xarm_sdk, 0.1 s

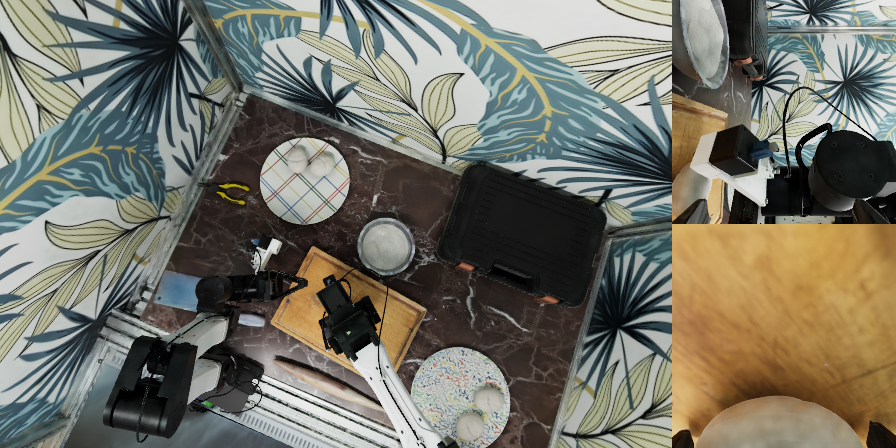R 246 64 39, -1 0 -100, 78 -62 0, 88. L 279 204 151, 47 -88 0, 1 0 100, 79. Camera 331 141 909, 14 6 -99, 42 -91 0
right.set_servo_cartesian([245.6, 64.4, 39.1, -179.7, 0.5, 51.5])
right.set_gripper_position(825)
left.set_servo_cartesian([279.1, 203.7, 150.8, 90.3, 0.3, 28.0])
left.set_gripper_position(740)

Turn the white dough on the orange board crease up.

right.set_servo_cartesian([245.7, 64.5, 39.0, -179.7, 0.4, 51.6])
right.set_gripper_position(758)
left.set_gripper_position(805)
